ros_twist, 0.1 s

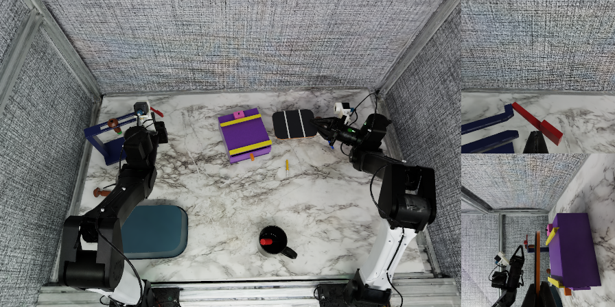R 523 -237 133, 49 87 -7, -2 -7 -100, 4. L 520 286 192, 97 4 -23, 4 -100 -1, 0. Camera 32 49 914, 44 -1 -90, -2 -100 0

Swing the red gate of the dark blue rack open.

right_twist: {linear: {x: 0.000, y: 0.000, z: 0.000}, angular: {x: 0.00, y: 0.00, z: 0.00}}
right_gripper: {position: 0.000}
left_twist: {linear: {x: -0.001, y: 0.002, z: -0.021}, angular: {x: 0.04, y: -0.04, z: 0.04}}
left_gripper: {position: 0.000}
